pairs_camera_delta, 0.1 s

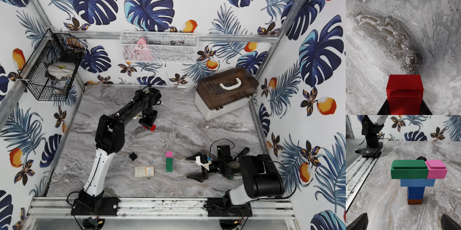R 78 254 883, -99 7 13, 2 -82 57, 85. L -131 60 1030, -1 60 80, 36 -74 56, 31. Camera 946, 2 -57 -82

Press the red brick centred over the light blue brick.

R: position x=+0 y=+0 z=+0 rotation rx=-0.1 ry=-0.1 rz=+0.0 grip=-1 | L: position x=+27 y=+12 z=-78 rotation rx=+0.2 ry=+10.0 rz=+13.7 grip=-6
